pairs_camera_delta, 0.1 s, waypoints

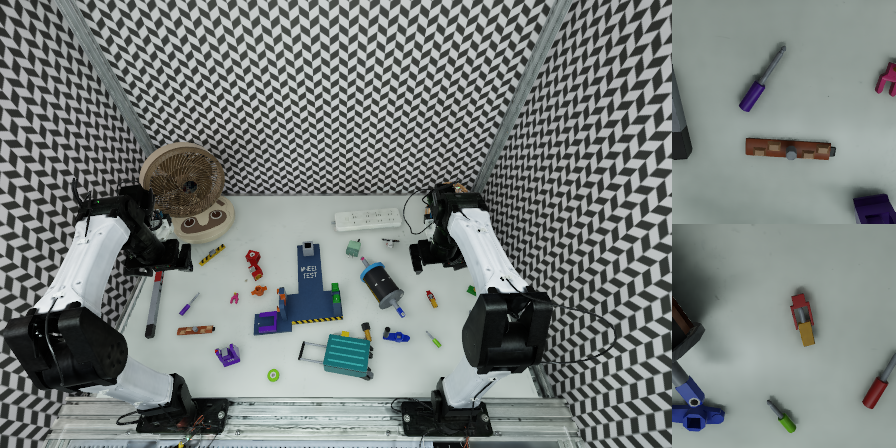R 255 112 795, 8 60 80, 99 -10 -3, 93. L -413 114 769, -1 56 83, 99 -11 9, 93. Camera 871, -1 -64 -77

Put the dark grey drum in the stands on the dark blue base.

R: position x=-17 y=+1 z=+15 rotation rx=+0.2 ry=+1.9 rz=-5.5 | L: rotation rx=+0.2 ry=+0.2 rz=+0.1
